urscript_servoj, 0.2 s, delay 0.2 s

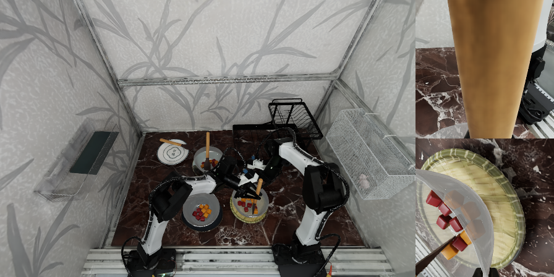R joints 8 106 80 -78 -24 -35, 268 -197 97, -29 37 -88, 57 -67 -47, 5. L joints -49 120 72 23 71 12, 196 -159 151, -51 -85 -14, -85 48 20, 17. Camera -132 36 904, 67 1 -75, -3 -100 -4
servoj([0.1441, 1.8517, 1.3877, -1.3652, -0.4185, -0.6064]) # right
rq_move(240) # right
servoj([-0.8465, 2.0909, 1.2602, 0.3991, 1.2376, 0.2157]) # left
rq_move(210) # left

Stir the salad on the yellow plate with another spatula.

rq_move(251) # right
servoj([-0.8106, 2.1014, 1.2903, 0.3429, 1.2222, 0.5790]) # left
rq_move(255) # left
